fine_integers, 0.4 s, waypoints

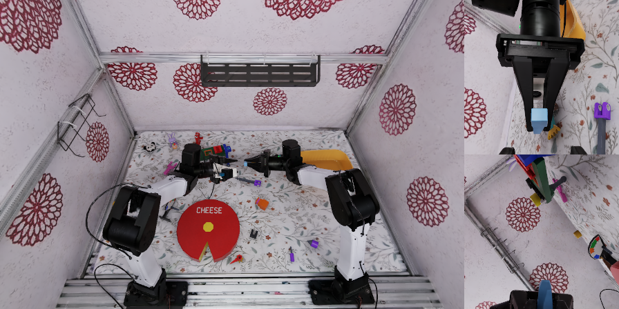R 441 -11 145, 24 94 -23, -60 -5 -80, 11. L 397 47 176, 34 -90 -27, -67 -3 -74, 37. Camera -129 61 885, 64 -1 -77, -1 -100 0
44057,-1098,14509,-16487,7501,2598,1146,39701,4675,17640,11817,-20405,17596,3731

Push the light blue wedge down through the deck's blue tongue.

44022,-1099,14444,-16491,7512,2609,0,40579,2841,17404,11619,-20412,17679,3678
